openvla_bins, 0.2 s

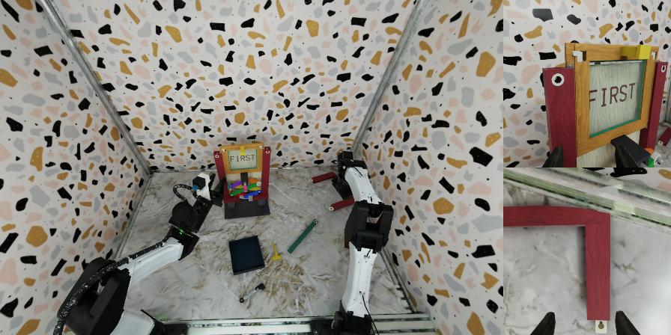R 431 124 930, 32 52 79, 32 73 -61, 47. L -121 40 724, 39 -80 45, 91 27 -31, 40. Camera 865, -2 -68 -73

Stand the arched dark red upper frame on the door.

128 128 128 128 128 127 132 128 128 128 128 128 128 109
